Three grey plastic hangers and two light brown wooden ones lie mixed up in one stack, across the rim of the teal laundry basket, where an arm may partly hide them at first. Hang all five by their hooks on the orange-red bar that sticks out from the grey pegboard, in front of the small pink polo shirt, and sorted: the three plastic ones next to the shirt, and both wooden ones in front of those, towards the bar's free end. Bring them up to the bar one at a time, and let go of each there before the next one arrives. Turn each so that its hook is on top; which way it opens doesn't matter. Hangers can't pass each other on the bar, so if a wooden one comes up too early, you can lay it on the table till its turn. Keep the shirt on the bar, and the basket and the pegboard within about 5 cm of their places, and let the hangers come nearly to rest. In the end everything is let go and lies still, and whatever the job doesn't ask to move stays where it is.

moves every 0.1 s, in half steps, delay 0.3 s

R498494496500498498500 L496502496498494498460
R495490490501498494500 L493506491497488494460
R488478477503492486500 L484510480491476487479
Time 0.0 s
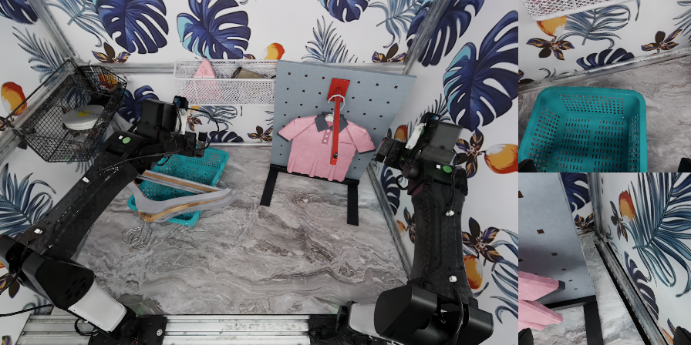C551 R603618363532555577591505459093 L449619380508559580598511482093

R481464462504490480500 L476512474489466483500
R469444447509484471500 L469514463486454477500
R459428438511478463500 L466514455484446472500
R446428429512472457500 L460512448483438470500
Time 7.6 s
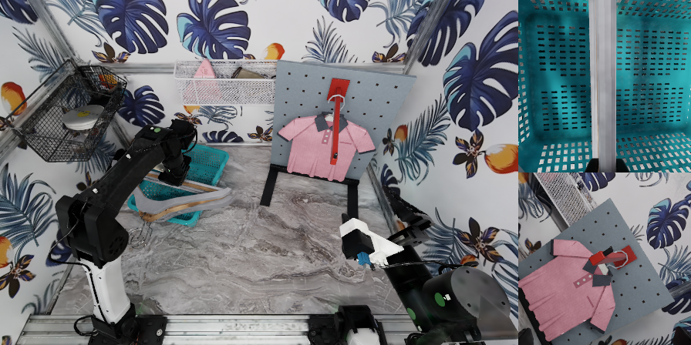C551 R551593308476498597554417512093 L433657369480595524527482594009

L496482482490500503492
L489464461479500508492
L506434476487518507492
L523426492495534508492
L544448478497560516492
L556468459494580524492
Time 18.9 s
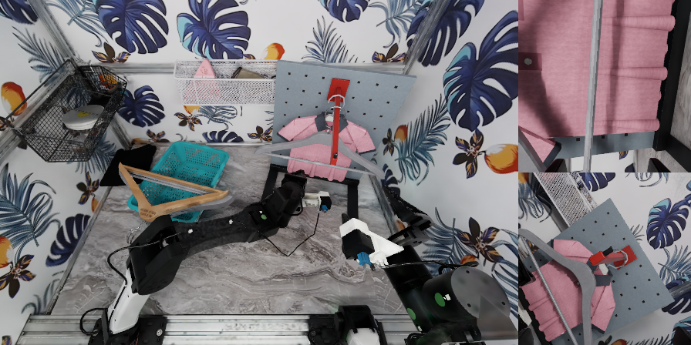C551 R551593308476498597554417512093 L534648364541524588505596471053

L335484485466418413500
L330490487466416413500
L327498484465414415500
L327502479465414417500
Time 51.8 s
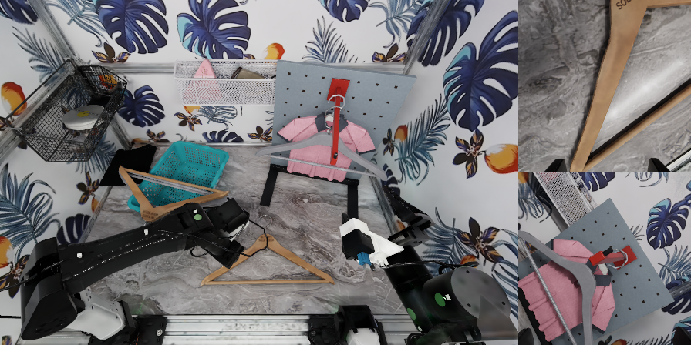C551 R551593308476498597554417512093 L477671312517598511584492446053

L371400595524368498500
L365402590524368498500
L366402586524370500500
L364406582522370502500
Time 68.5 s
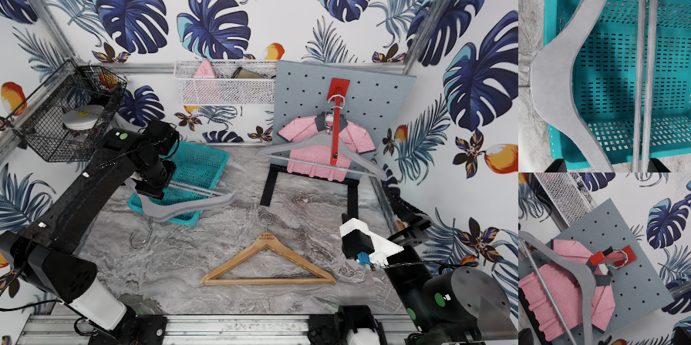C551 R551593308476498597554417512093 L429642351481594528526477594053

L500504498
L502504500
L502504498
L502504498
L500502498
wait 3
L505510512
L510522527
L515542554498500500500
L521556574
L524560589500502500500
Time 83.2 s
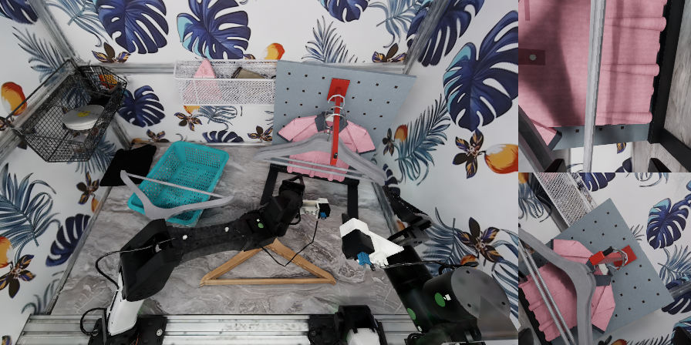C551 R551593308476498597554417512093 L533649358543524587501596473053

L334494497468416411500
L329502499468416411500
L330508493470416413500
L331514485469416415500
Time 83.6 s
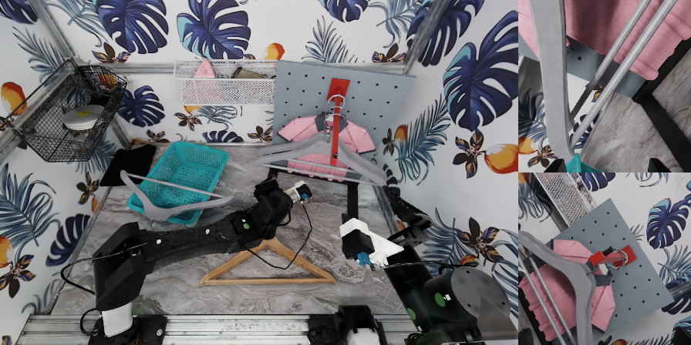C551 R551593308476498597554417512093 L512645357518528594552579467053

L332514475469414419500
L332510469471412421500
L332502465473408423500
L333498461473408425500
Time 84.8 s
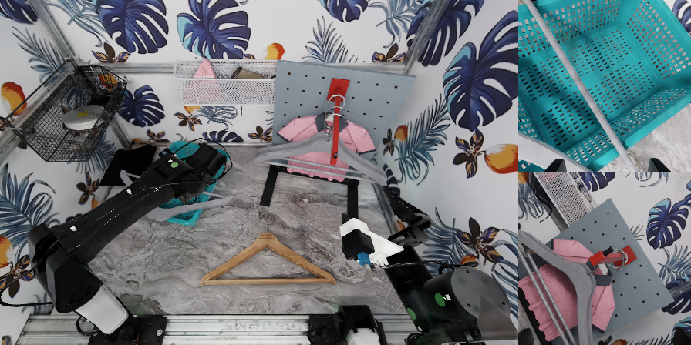C551 R551593308476498597554417512093 L445646358468577555568478570053

L460502454475468468500
L474502457478478476500
L485504461481490488500
L489502465484496495500
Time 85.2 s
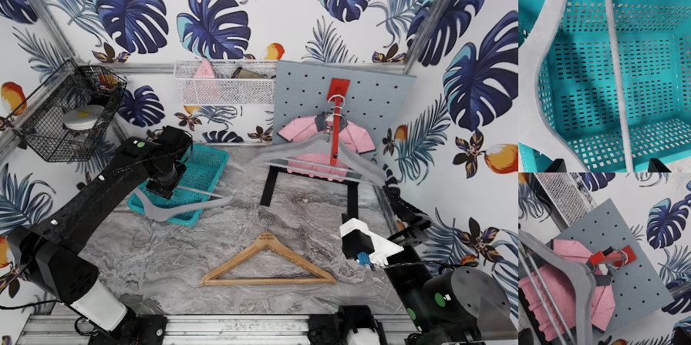C551 R551593308476498597554417512093 L431646357476590537534472590053

L491502467488500501500
L489502469490500503500
L487502471490500505500
L487500471490500505500
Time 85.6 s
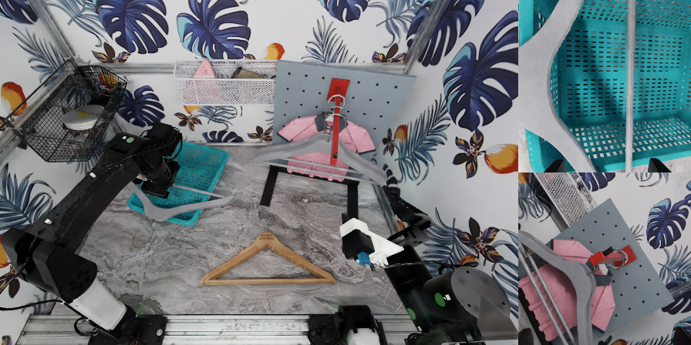C551 R551593308476498597554417512093 L430646355483593532525473593053

L486500475491500505500
L490498481493500505500
L491498487
L495496491
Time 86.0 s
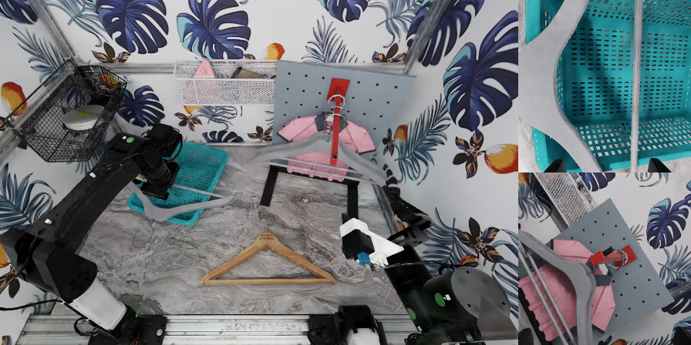C551 R551593308476498597554417512093 L430646354483594530525475593053

L496496498
L496498500
hold
hold
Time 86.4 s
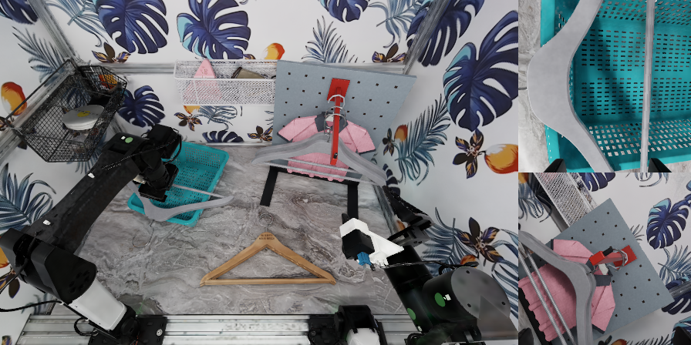C551 R551593308476498597554417512093 L429646351482595527525478594053

hold
hold
hold
hold
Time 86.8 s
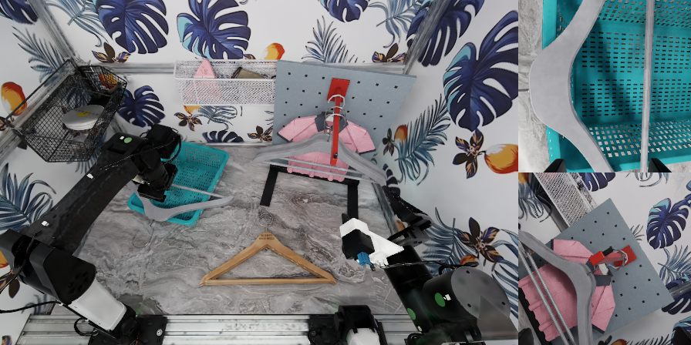C551 R551593308476498597554417512093 L428646351481594527526478594053

hold
hold
hold
hold
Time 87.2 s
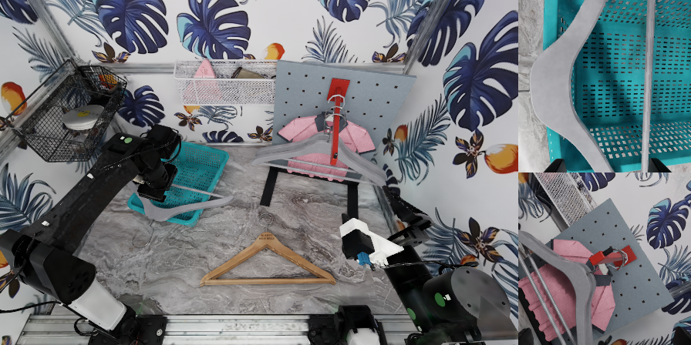C551 R551593308476498597554417512093 L428646351480594527526478594053

hold
hold
hold
hold
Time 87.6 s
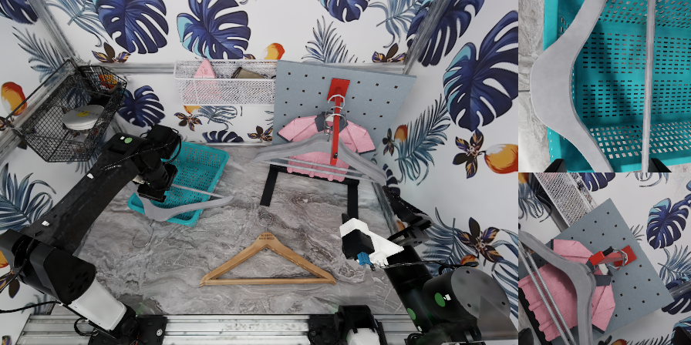C551 R551593308476498597554417512093 L428646351480594527526478594053

hold
L505512512
L508524525
L516546550496500500500
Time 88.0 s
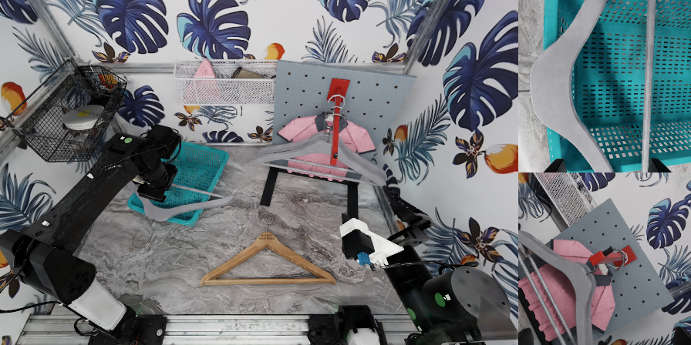C551 R551593308476498597554417512093 L428646351480594527526478594053

L522568570494500501500
L527582585494500501500
L528576591498500500500
L521560576
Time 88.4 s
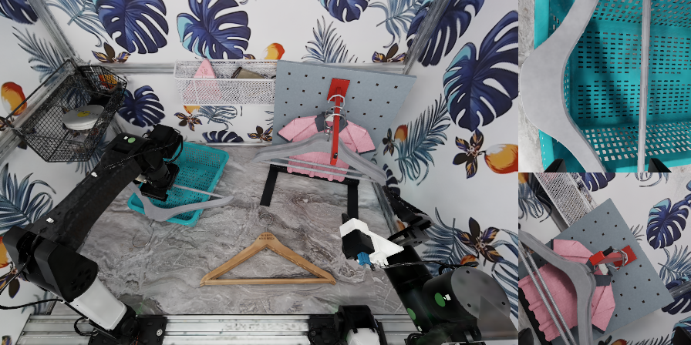C551 R551593308476498597554417512093 L429649354480594527526479594053

L517552562
L510550543
L507554533
L504558522
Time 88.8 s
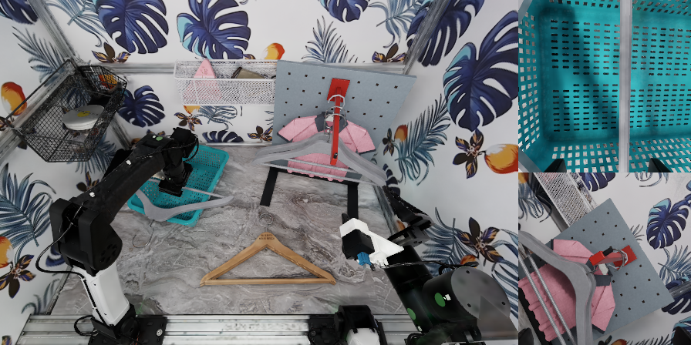C551 R551593308476498597554417512093 L433661365479595523526482595053

L502558518
L501542516
L501528514
L499520510
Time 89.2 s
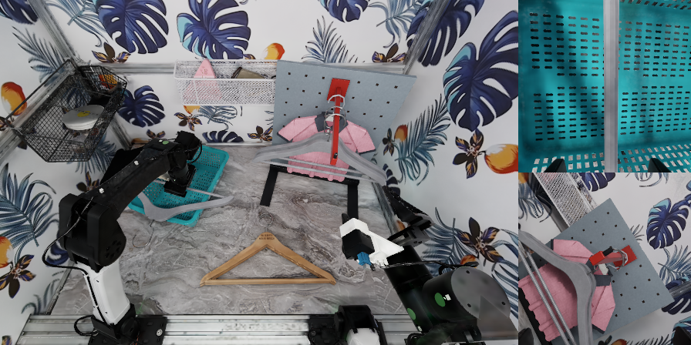C551 R551593308476498597554417512093 L434668369480595525525480595053

L499520506
L498520504
L498520504494502501500
L498518502494502501500
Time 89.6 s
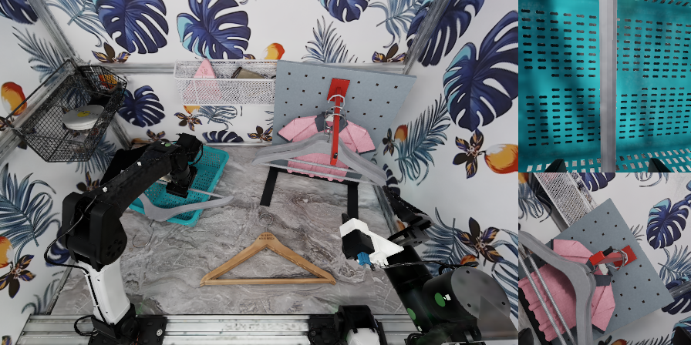C551 R551593308476498597554417512093 L434670370480594526525479594053

L500512502
hold
L504494502
L504494502
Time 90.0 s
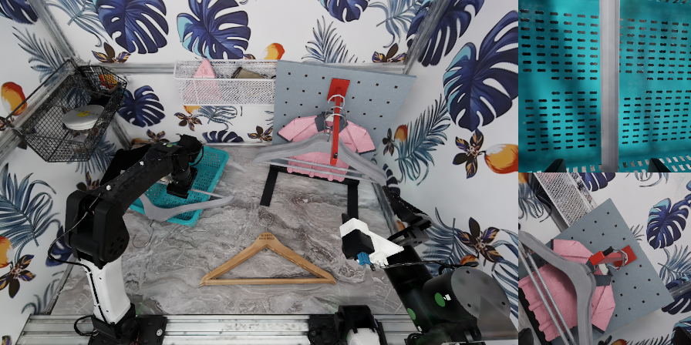C551 R551593308476498597554417512093 L434673370479595524526481595053

L504494502
L504494502
L502494502
L502496500
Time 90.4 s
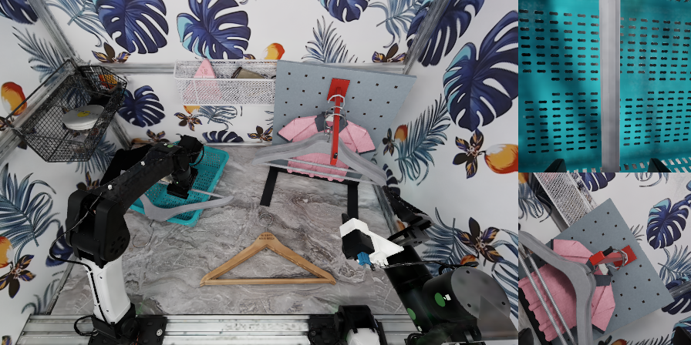C551 R551593308476498597554417512093 L434673370479595524526482595053

hold
hold
hold
hold
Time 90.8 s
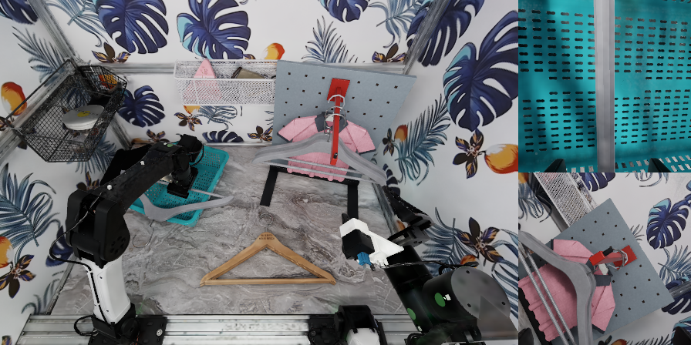C551 R551593308476498597554417512093 L434672371480595525526481595053

hold
hold
hold
hold
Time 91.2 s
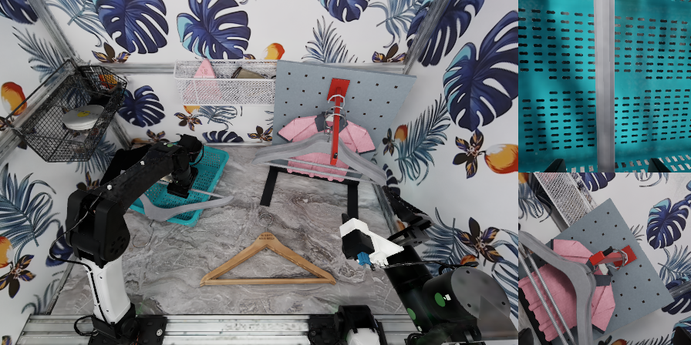C551 R551593308476498597554417512093 L434672371480595524526481595053

hold
hold
hold
hold
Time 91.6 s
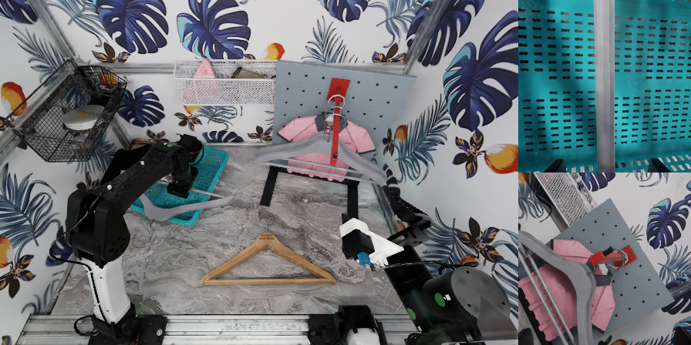C551 R551593308476498597554417512093 L434672371480595524526481595053

hold
hold
hold
hold
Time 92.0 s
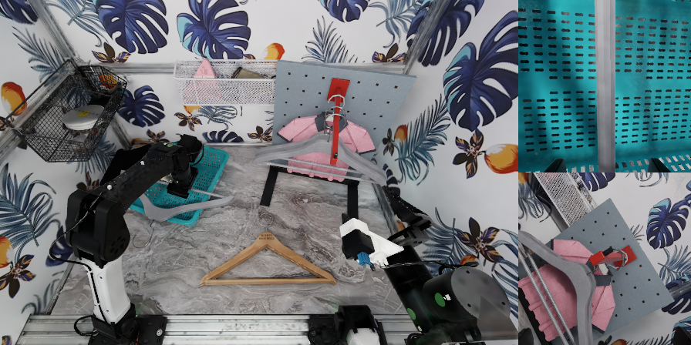C551 R551593308476498597554417512093 L434672371480595524526481595053

hold
hold
hold
hold
hold
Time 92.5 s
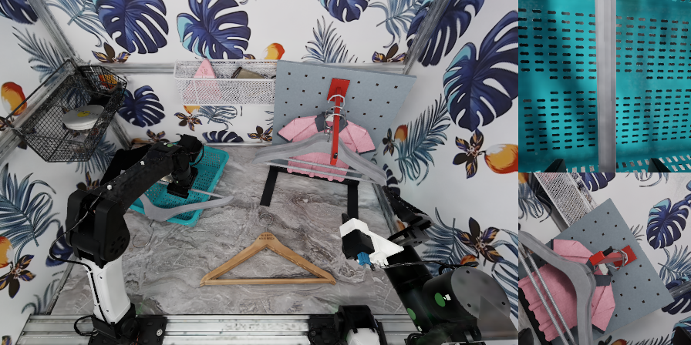C551 R551593308476498597554417512093 L434672370480595524526481595053

hold
hold
hold
hold
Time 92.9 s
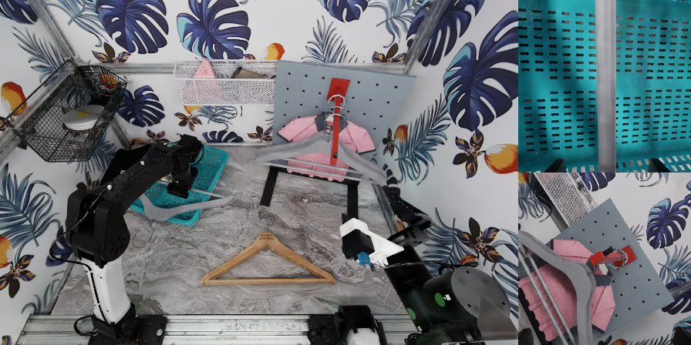C551 R551593308476498597554417512093 L434672370480595524526481595053

hold
hold
hold
hold
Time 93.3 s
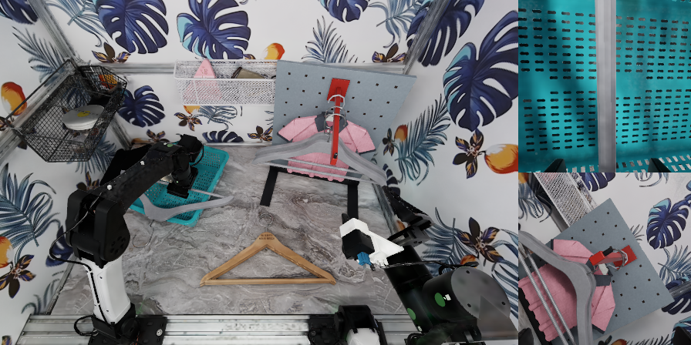C551 R551593308476498597554417512093 L434672370480595524526481595053

hold
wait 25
L500500500500500500460
L500500500500500500460
L500500500500498500464
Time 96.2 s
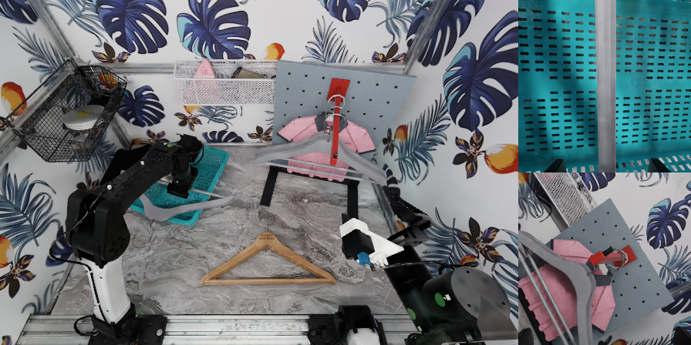C551 R551593308476498597554417512093 L434672370480595524526481595053

L500500500500500500485
L500500500500500500492
L500500500500500500492
L500500500500500500492
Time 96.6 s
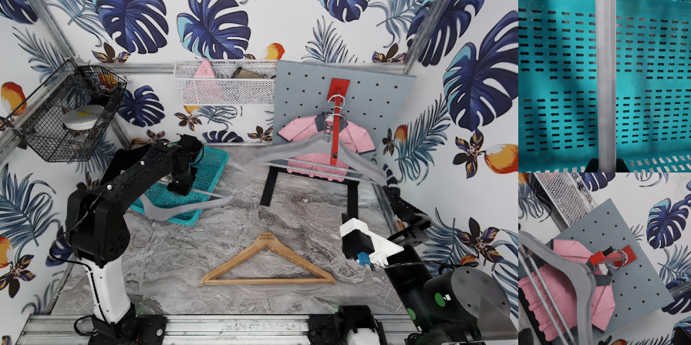C551 R551593308476498597554417512093 L434672370480595524526481595009

L495482486492500503492
L489462471483500507492
L497430488501506514492
L505416507518514522492
L523428490531530539492
L545428470542548550492
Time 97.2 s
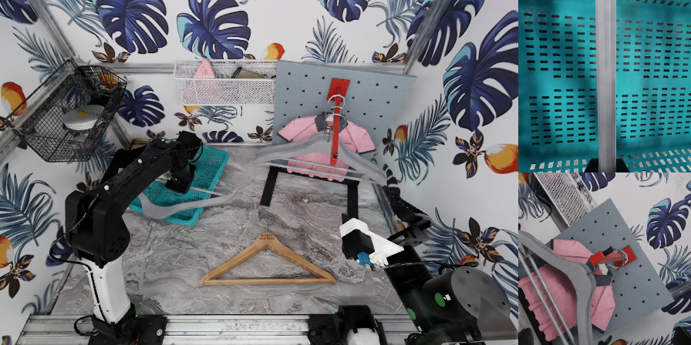C551 R551593308476498597554417512093 L434667370480595524526482595009

L557438451545562558492
L558446453549566561492
L555452467550568565492
L557456473550568567492
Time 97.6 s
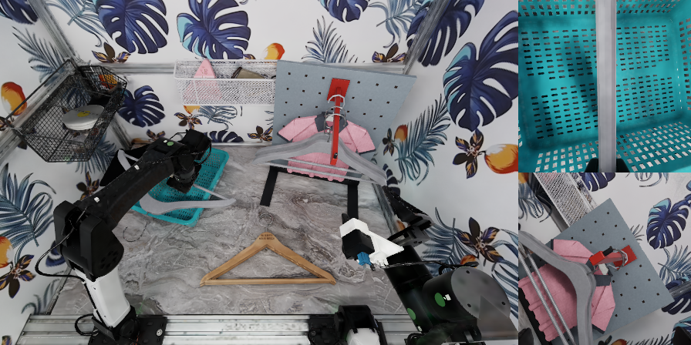C551 R551593308476498597554417512093 L440657365472587540545475586009

L562454477548568571492
L568450478546566570492
L572448478544564574492
L573448474541560578492
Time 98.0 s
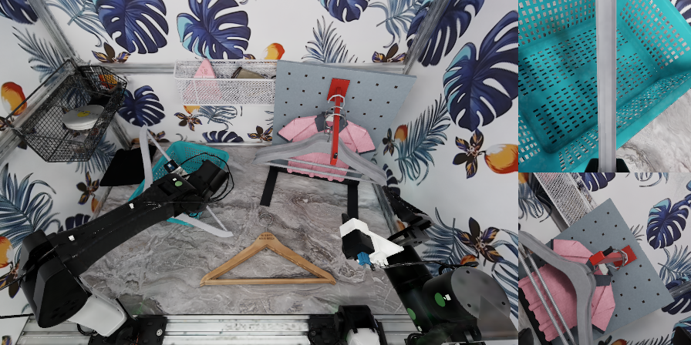C551 R551593308476498597554417512093 L451652353472569567580478555009

L575448473539558582492
L577448471539554586492
L579452467536552588492
L582458463532550587492
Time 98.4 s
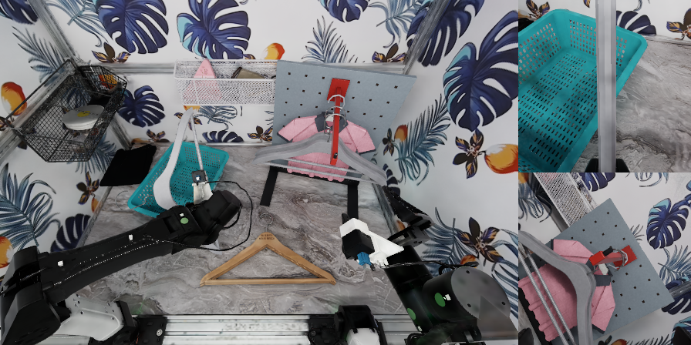C551 R551593308476498597554417512093 L464647346483548586598503518009

L584464463530550587492
L585470465528552587492
L591482468526554587492
L597490471526556587492
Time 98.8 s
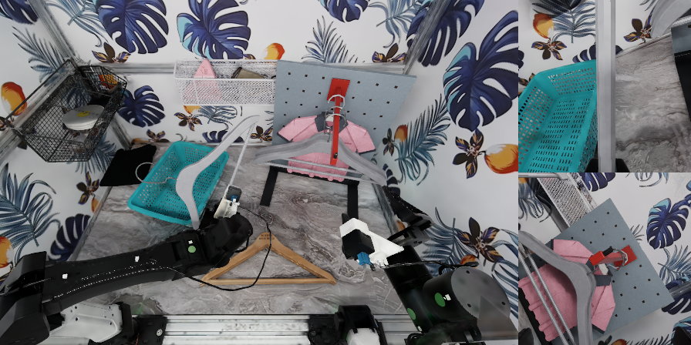C551 R551593308476498597554417512093 L478643338497531595590543489009

L607502475527560585492
L615514476527564585492
L618518478529570581492
L622516479531574575492
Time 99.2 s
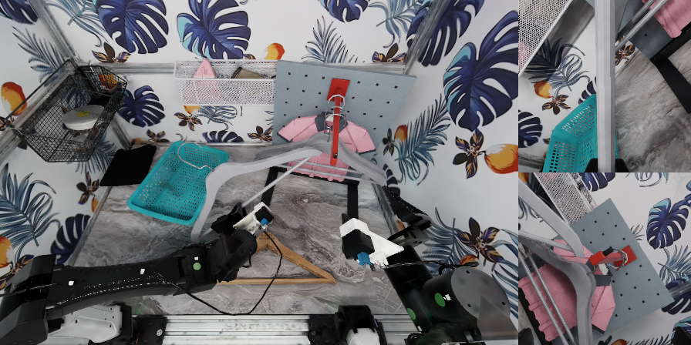C551 R551593308476498597554417512093 L490640333514522597558577474009

L625510489527562559492
L629506497524550544492
L632494502518532522492
L628486501514520505492
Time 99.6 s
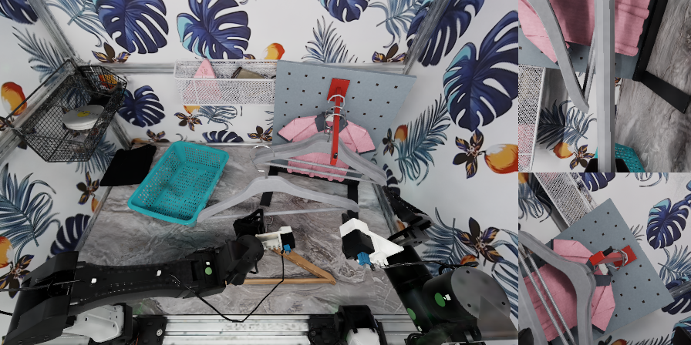C551 R551593308476498597554417512093 L504644330535524591510595471009

L605484497509512493492
L583488495507510491492
L549494496505506490492
L532496499503504490492
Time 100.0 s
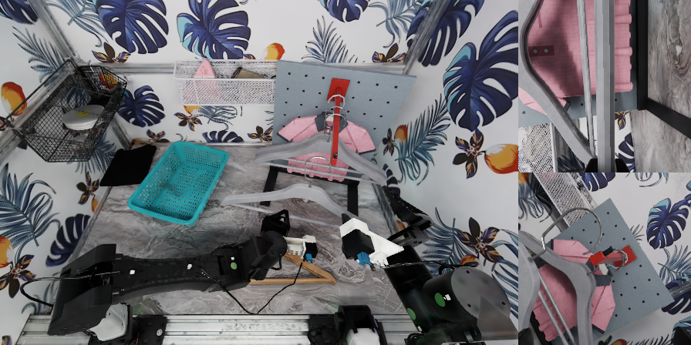C551 R551593308476498597554417512093 L522646330544525586489597478009

L522496498503504490492
L522496498503504490492
L522496498503504490492
L522496498503504490492
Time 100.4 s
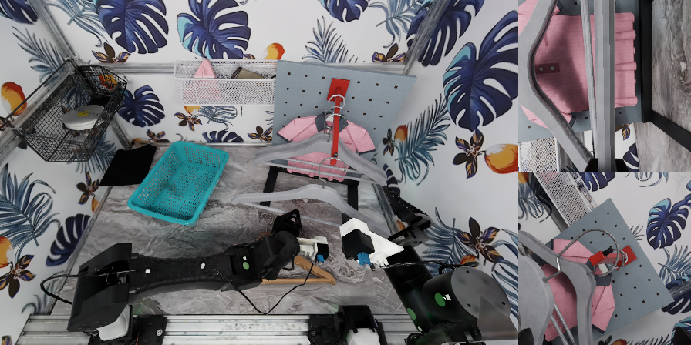C551 R551593308476498597554417512093 L528645330546524586489597479009

L520494498503504490492
L514490499501502490492
L510484499501502490492
L504486500501500492492
L502494500
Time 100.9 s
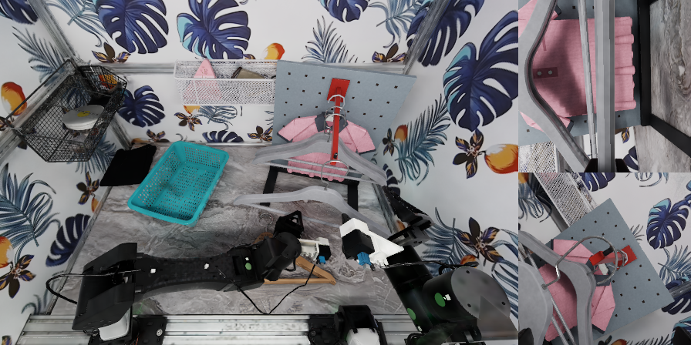C551 R551593308476498597554417512093 L529647330547523585489597479009

hold
hold
L498504500
L498504500
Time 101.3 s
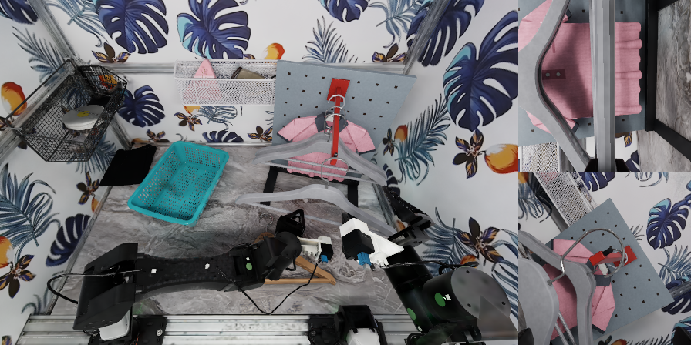C551 R551593308476498597554417512093 L531644330548521585493598480009

hold
hold
L498504500
hold
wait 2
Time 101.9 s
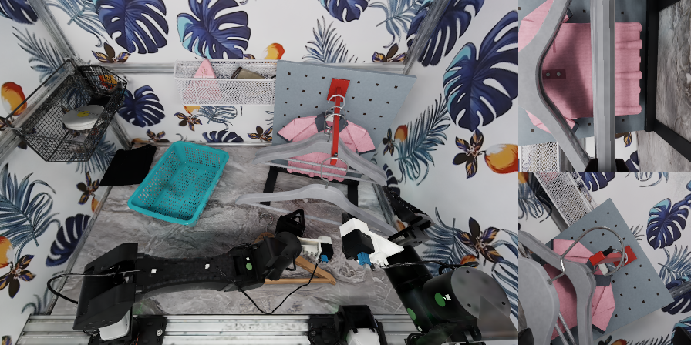C551 R551593308476498597554417512093 L531644330548521585493598480009

L498504500
hold
hold
hold
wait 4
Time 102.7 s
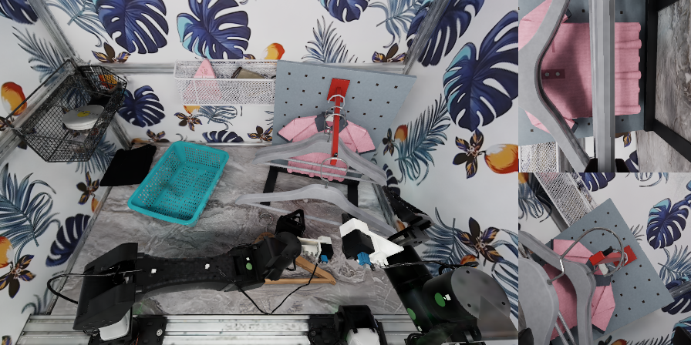C551 R551593308476498597554417512093 L530645330548521585493598480009

L507502511500502502492
L514502521500506504492
L519500540500506502492
L523498552
L520494566
L522492566504502498492
L523502562504504500492
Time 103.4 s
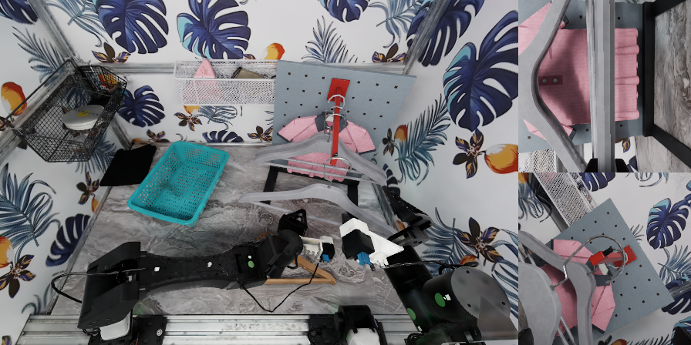C551 R551593308476498597554417512093 L533645332550522584492597479009

L523514560502504504492
L524518566502506504492
L523514574504506504492
L520504588504502502492
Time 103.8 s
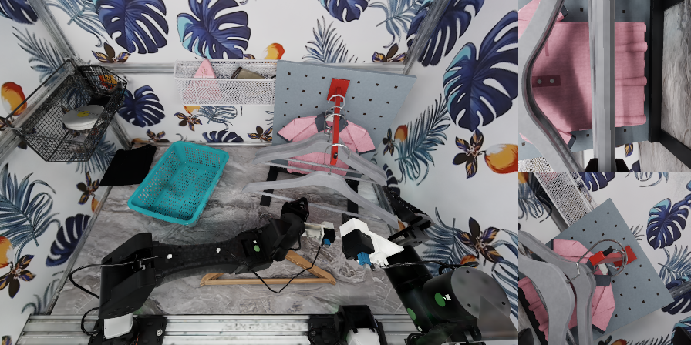C551 R551593308476498597554417512093 L535646341550522584492597479009

L519496600506500501492
L516490592506498497492
L511490577506500497492
L505504555504500500492
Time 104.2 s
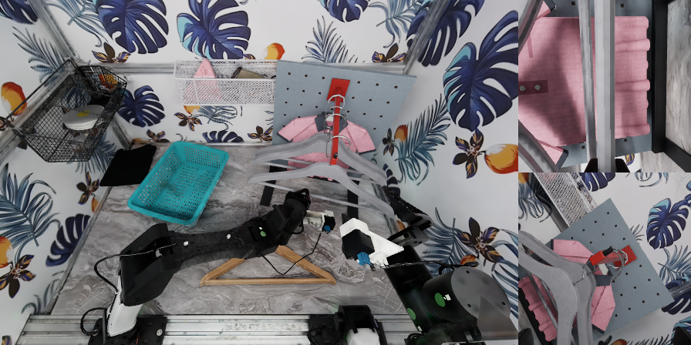C551 R551593308476498597554417512093 L538650353550523584491597479009

L502512540
L502512524
L501506516
L501496514
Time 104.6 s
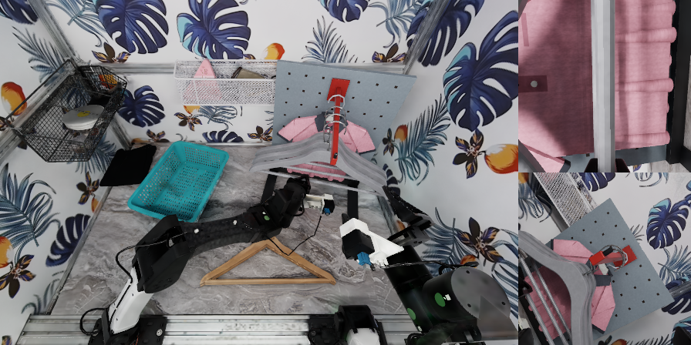C551 R551593308476498597554417512093 L540649364548520585494598480009

L501496512
L501496512
L501496512
L501496512
L501496508
